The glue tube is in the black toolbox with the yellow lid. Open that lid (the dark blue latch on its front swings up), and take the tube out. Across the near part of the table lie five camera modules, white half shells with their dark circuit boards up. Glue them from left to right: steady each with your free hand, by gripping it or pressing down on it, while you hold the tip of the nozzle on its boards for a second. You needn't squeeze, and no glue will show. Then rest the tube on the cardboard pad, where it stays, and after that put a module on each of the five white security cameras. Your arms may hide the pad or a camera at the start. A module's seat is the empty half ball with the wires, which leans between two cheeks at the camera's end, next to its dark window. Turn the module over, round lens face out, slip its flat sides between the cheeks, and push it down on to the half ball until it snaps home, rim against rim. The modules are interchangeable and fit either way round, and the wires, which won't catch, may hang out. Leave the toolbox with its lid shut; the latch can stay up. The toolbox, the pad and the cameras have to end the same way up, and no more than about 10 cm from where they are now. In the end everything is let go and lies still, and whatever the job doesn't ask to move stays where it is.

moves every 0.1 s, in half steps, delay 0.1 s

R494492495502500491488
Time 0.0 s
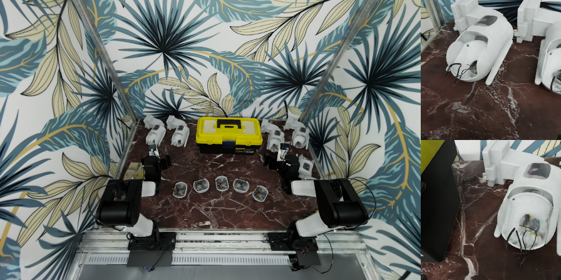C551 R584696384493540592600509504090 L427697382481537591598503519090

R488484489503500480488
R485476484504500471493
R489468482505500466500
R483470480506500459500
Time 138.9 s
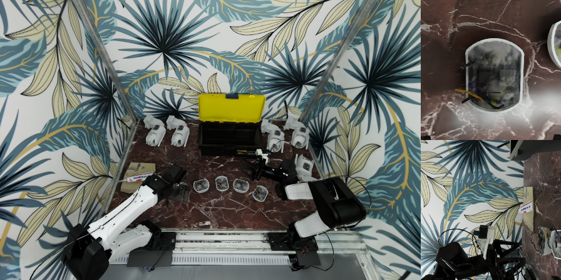C551 R534676355406499533498600499079 L460700329504595529599500489085

L500490510507496500500
L500490510507498500500
L500492510506498499500
L500492507
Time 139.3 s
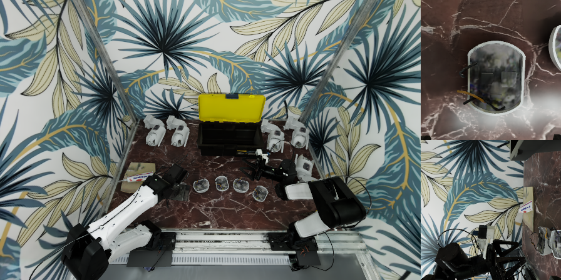C551 R534676355406499533498600499079 L460699329502595531600501491085

L502494504
L500496503
L502496501
L502496501
L502496501
L502496501
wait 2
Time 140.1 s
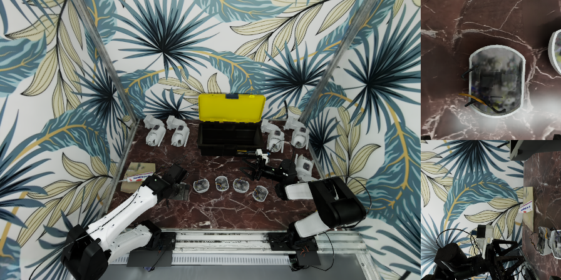C551 R534676355406499533498600499079 L460699330503594533600500491085

hold
L509516522504504498500
L516530545506508495500
L518548556505508496500
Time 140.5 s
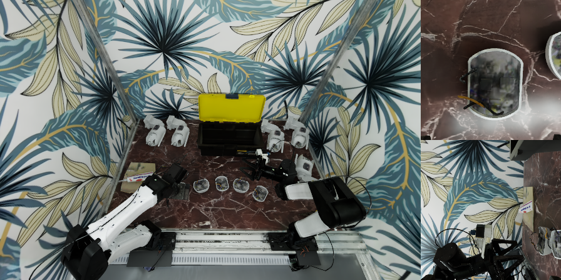C551 R534676355406499533498600499079 L460698332504594534600500491085

L513562552501508498500
L512550534500510500500
L512544527501508498500
L510542520501508498500
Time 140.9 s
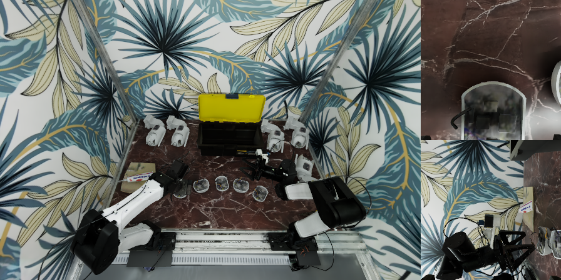C551 R534676355406499533498600499079 L462705339504593535599500490085

L506548515498506499500
L504540505
L502536501
L500534497
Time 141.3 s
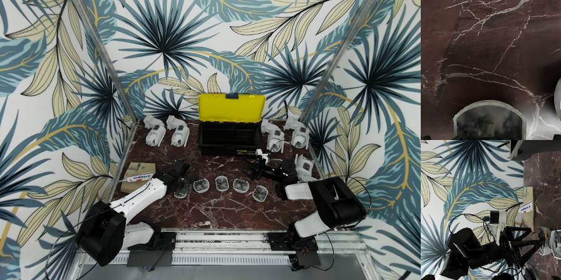C551 R534676355406499533498600499079 L463709342505593537599499489085

L496540492493504502500
L496540489490504503500
L496538489490504503500
L494538488492502501500
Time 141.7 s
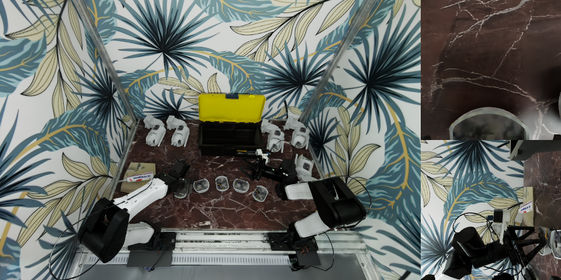C551 R534676355406499533498600499079 L463712343505593536599500489085

L494536488492502501500
L495532486493504502500
L497526488494504501500
L497522488494504501500
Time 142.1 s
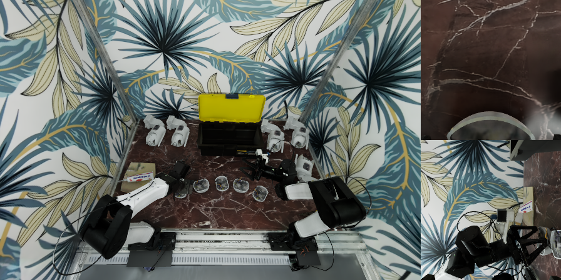C551 R534676355406499533498600499079 L463714343504593536599500489085

L495520486493504502500
L495520486493504502500
L495520486493504502500
L497518488494502501500
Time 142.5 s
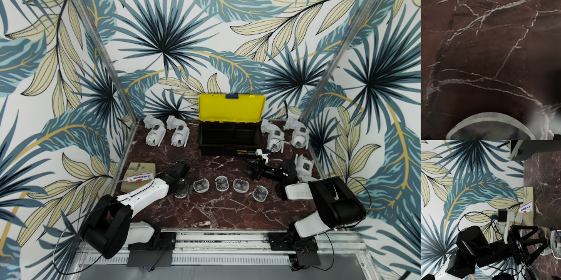C551 R534676355406499533498600499079 L462714343504593535599500489085

L499512492
L500506497
hold
L500500500500500500465
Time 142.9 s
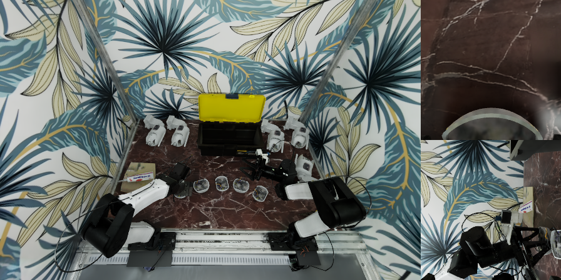C551 R534676355406499533498600499079 L462716341504594533599500488085

L500500500500500500465
L498500499499500502481
L500500500500500500489
L500500500500500500489
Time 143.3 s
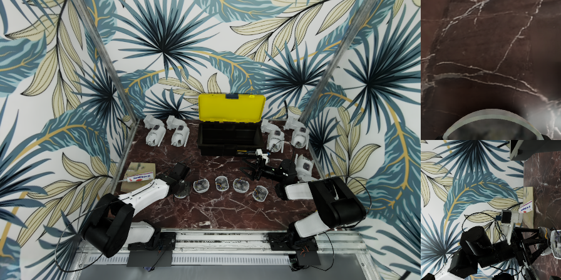C551 R534676355406499533498600499079 L462716342504594533599500488062

L500500500500500500489
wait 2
L494504491496500502490
L490506483492500504490
L494476485493500502490
L494444491499500502490
L505422494500502497490
L518408506504502491490
L532418514503502482490
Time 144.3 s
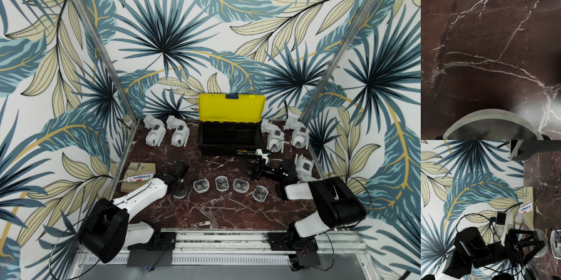C551 R534676355406499533498600499079 L462710340504595532599500487062

L538434516499500474490
L548446519496498462490
L558448523498496453490
L566450529498494446490
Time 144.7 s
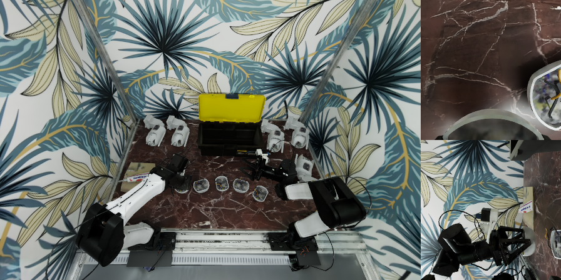C551 R534676355406499533498600499079 L467702343515594531598489487062

L575450533499496442490
L578446539501496438490
L582442544502496437490
L585436546503496435490
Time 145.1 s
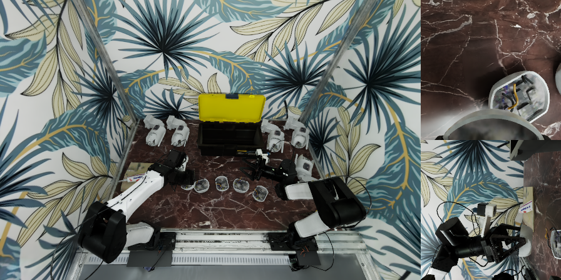C551 R534676355406499533498600499079 L474699346535589529593466491062

L586432549506496435490
L584428548506496435490
L583426549507496433490
L582428547505498434490
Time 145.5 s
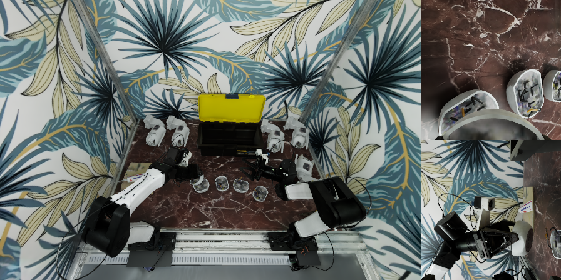C551 R534676355406499533498600499079 L484694351557577529581442494062

L580430543505498434490
L577434537505500434490
L576432535505500434490
L576428535505500434490
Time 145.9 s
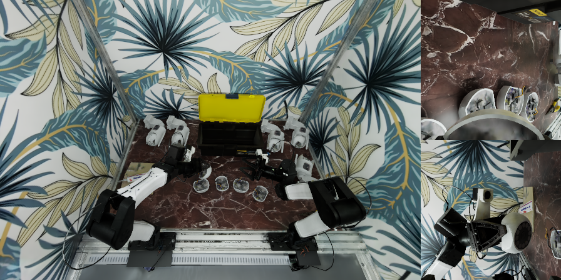C551 R534676355406499533498600499079 L494689356574559531563422498062

L575420536507500433490
L575416533509502432490
L574414531510502433490
L554422521511502448490
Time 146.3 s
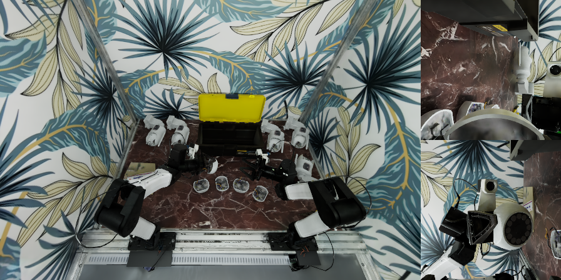C551 R534676355406499533498600499079 L503685362586539533540408502062

L550422517512502451490
L544422515513502452490
L545432514510504453490
L534444505509504464490
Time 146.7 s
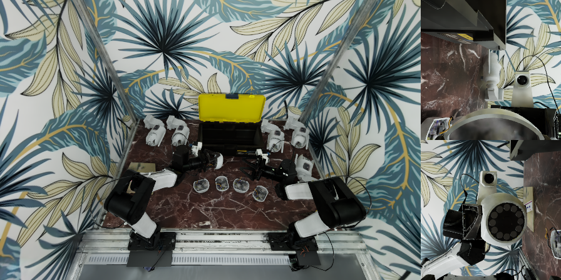C551 R534676355406499533498600499079 L509681366591521535521402503062

L529446502509504472490
L526450499511504476490
L527464500508504479490
L527472500506504479490
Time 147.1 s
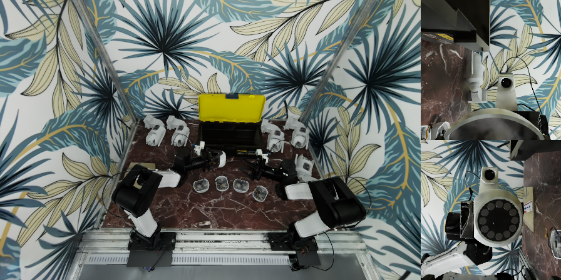C551 R534676355406499533498600499079 L513678367593511535511401503062

L525472504506504479490
L525466504507502480490
L521462506509502482490
L516456505511502486490
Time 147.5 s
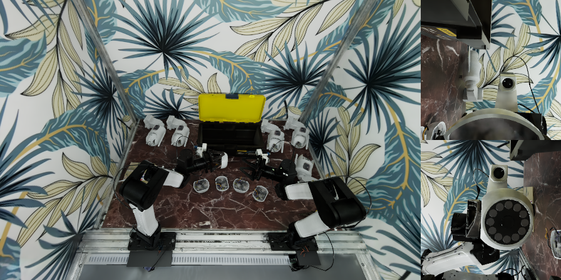C551 R534676355406499533498600499079 L515681366594508534506400507062

L512456504512500487490
L511456506511500488490
L511458506513500490490
L510460503512502491490
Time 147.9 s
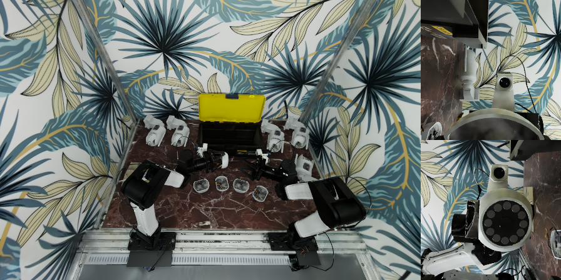C551 R534676355406499533498600499079 L516680366594506533504400507062

L509466504512502491490
L505476504508500493490
L502488501
hold
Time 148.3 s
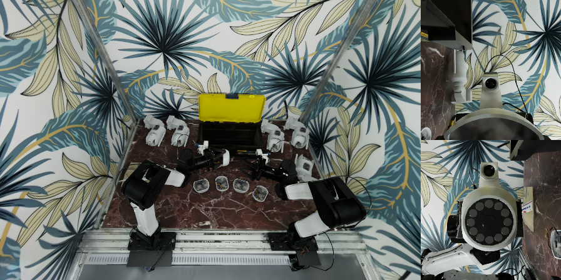C551 R534676355406499533498600499079 L517675367594500533500400501062

hold
L500506500
L500506500
L500506500
L500504500
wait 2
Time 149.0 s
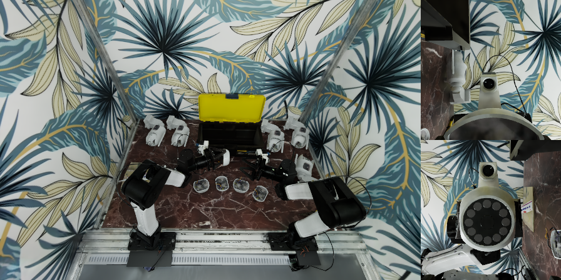C551 R534676355406499533498600499079 L517675367594500533499400501062

hold
R482500511500502500500
R463498522500506500500
R450496530501506498500
R448496533501508498500
R467498530501508498500
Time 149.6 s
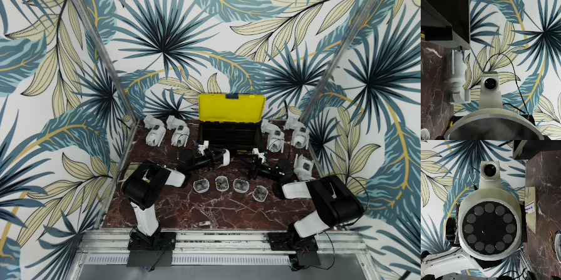C551 R529675356405498533498600499079 L517675367594500533499400501062

R471504528498508499500
R472506527498506499500
R469504524
R476504519
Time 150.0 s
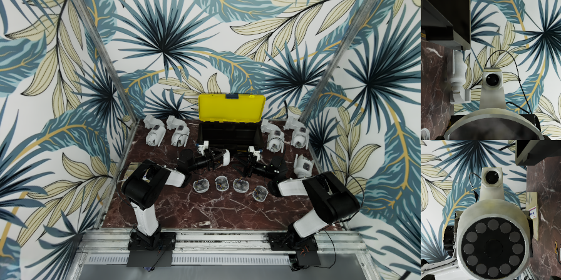C551 R524675359406498534498600499079 L517675367594500533499400501062

R480502517
R479504514
R478504513
R478504513501500498500
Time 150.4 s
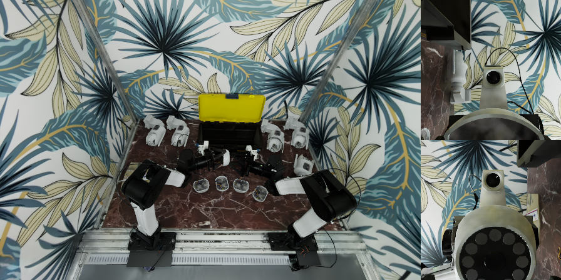C551 R522674360406498535498600499079 L517675367594500533500400502062

R476504515
R480504513
R484504511
R491504508
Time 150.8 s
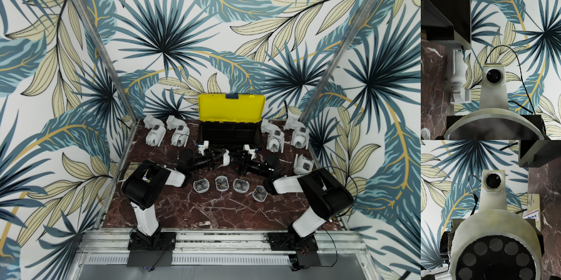C551 R519674361406498534498600500079 L517675367594500533500400502062

R493504510
R493504510
R491504508
R494504505
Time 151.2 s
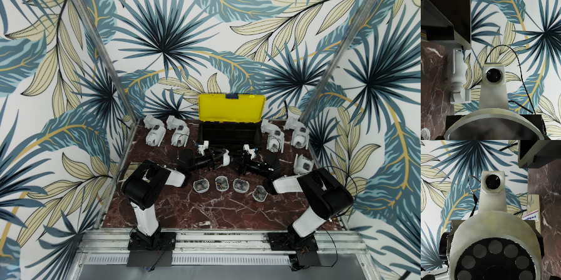C551 R519674362406498534498600500079 L517675367594500533500400502062

R496502502
hold
R499500502500500500471
R500500500500500500471
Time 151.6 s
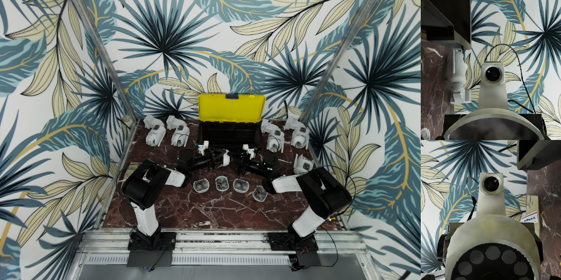C551 R518675362406499535499600500073 L517675367594500533500400502062

R500500500500500500484
R500498500500500500489
R500500500500500500489
R500500500500500500489
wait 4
L500500500499500502524
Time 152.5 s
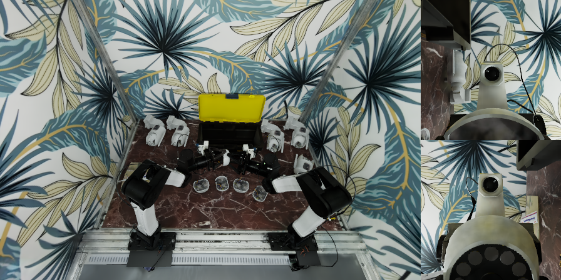C551 R518675362406499535499600500062 L517675367594500533499400502062

L500500500500500500524
L500500500500500500517
hold
R500496500
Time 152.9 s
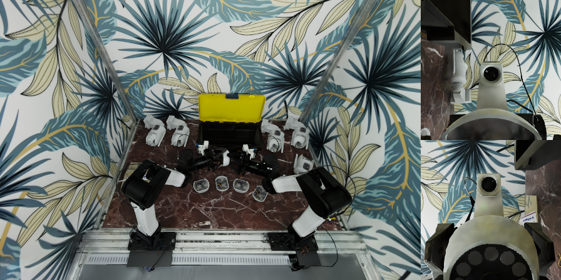C551 R518675362406500535499600499062 L517675367594500533500400502084

R500496500
R498494496502496501490 L501498496500502500500
R498494493503494502490 L502496494503504500500
R524492491504500501490 L479496484503504502500
R553488489506506499490 L456496475506506505500
R574488488509516492490 L447504468510510513500
R586484489512524484490 L447510471514516521500
R580490493511528478490 L459520472518522529500
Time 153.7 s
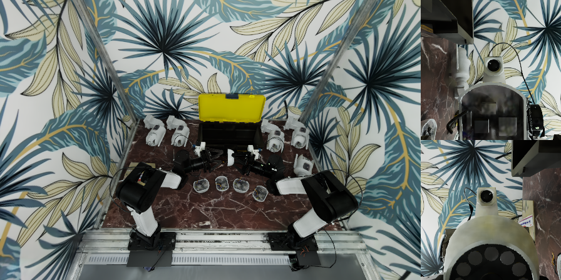C551 R525674362408500540501600501062 L512675364595502532503400498084

R581506498508530473490 L468532466519526534500
R584526505503534470490 L472538464520530537500
R585538506498536469490 L472534467521530538500
R585538506498536466490 L473528470522530537500
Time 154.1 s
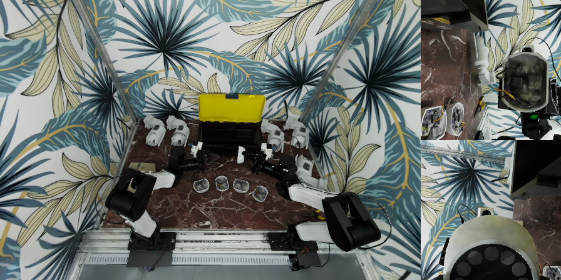C551 R537670362416505554512599509062 L507678361596515523518402487084

R586536509496536465490 L471528468522530537500
R587534510498534463490 L470532467521530538500
R586536512496534462490 L468536466520530537500
R585534516494532461490 L466534465520532537500
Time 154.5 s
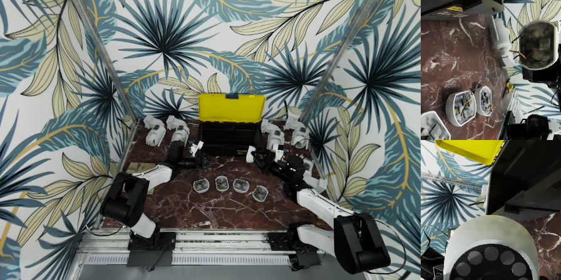C551 R550673364429517568529595507062 L503682358594530514533410471084

R584526518497530460490 L465532464520532537500
R585518523497528460490 L465526464520530537500
R585516523496528459490 L464528465520528537500
R583514522497526458490 L462526467521528538500
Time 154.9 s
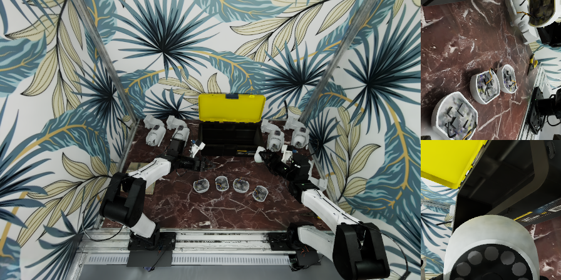C551 R562677368445531577548588499062 L500685355589545506543422455084

R582514521497524458490 L463522470522528537500
R584514521494524458490 L462520471524526538500
R585514523492522457490 L462518471524526538500
R585512526490522457490 L462518471523526540500
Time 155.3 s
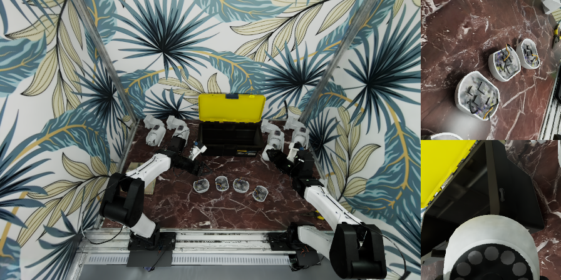C551 R574679372462542583564576490062 L495688352580560502548437439084

R582512527490520457490 L461512476526526539500
R582516524488520456490 L464510475526526539500
R580520523487520458490 L465512474524526538500
R584518525484518458490 L464512475524524538500
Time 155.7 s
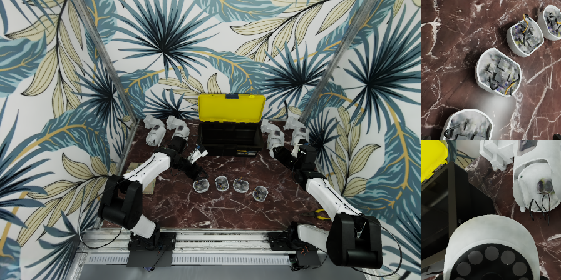C551 R585682377480552583577561480062 L490691350568573502550456425084

R585516526484518458490 L464512478524524538500
R586512529484516458490 L463512480524524538500
R582512527481516458490 L463514480523524540500
R581516525478514459490 L461516478523524540500
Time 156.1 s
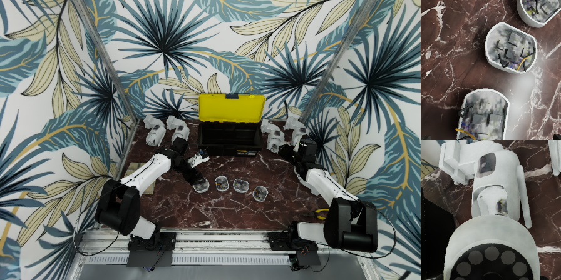C551 R597685382498562579586542470062 L486693347554584506546476414084

R581518525478514459490 L461518476523522540500
R582522524476514462490 L463522470520522537500
R580522523473514462490 L466526465514520535500
R560512513480510473490 L473522472506512525500
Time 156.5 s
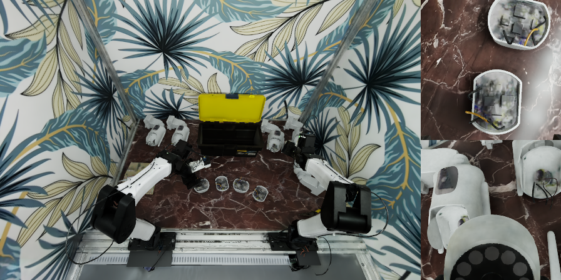C551 R607689388515569571590521462062 L483695345540591513537496407084

R554508511482508477490 L477520480500506517500
R552510507484508478490 L481516486494500511500
R553512512483510480490 L485514486494500508500
R541510506486508485490 L489512484491500506500
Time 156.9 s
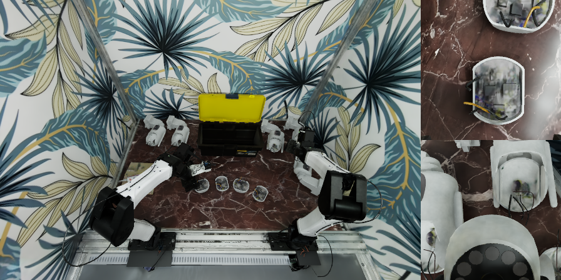C551 R614691392525572565591506459062 L481697344534593515533503406084

R535506504490508487490 L489512484491500506500
R532502504491508488490 L490512483492498504500
R532502507492508491490 L492512484492498504500
R531504506493508492490 L494510485492498504500
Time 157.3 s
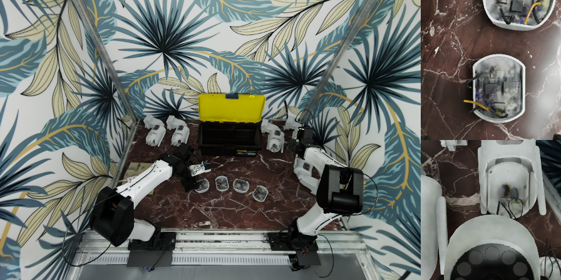C551 R617693394530573561590498457062 L480697344533593514532503405084

R529504504493508492490 L496506489493498502500
R528504503493508492490 L498504493
R528504506494506495490
R524502501495506496490
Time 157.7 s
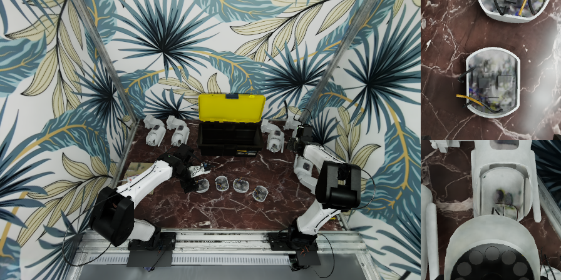C551 R620693396534574559590493457062 L479698342532594512532501405084

R521500496497506498490
R516500492497506498490
R515498494498506499490
R513498492498506499490
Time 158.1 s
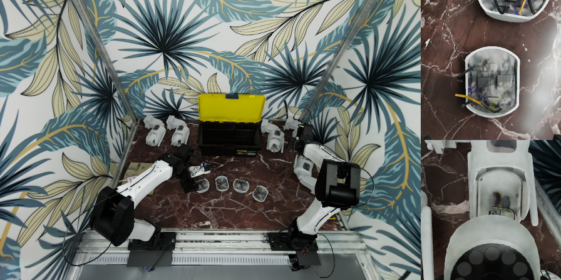C551 R621694397535574558590492457062 L479698342531594511533501406084

R513498492497506500490
R512498494
R510498497
hold
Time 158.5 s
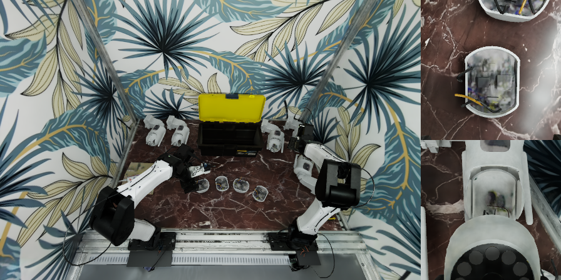C551 R622693396536574556589491455062 L479698342531594511533500406084

hold
hold
hold
hold
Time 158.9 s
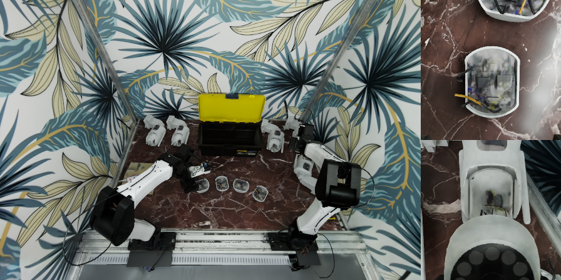C551 R623694396536575556589491455062 L479698342531594511533500406084

hold
hold
R507508518504498498490 L512518511504500498500
R516516532507496498490 L521536518505500496500
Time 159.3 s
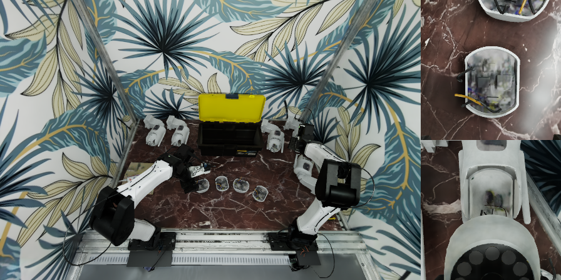C551 R623694396536575556589491454062 L479698342531594511533500406084

R523524542508496496490 L527554518
R525524546510496497490 L527558518
R521518548510494497490 L526552519507500498500
R518516549510492497490 L524546521508498496500
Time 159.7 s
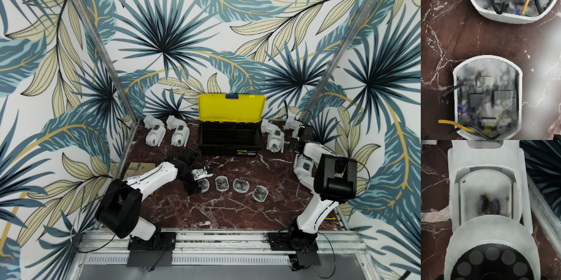C551 R627700400538575555588490453062 L483707342531595509532499405084

R515512544508492499490 L517544518507498498500
R511510536506494499490 L512540511504498501500
R507506528506494499490 L508532509
R504498528506494499490 L506518509
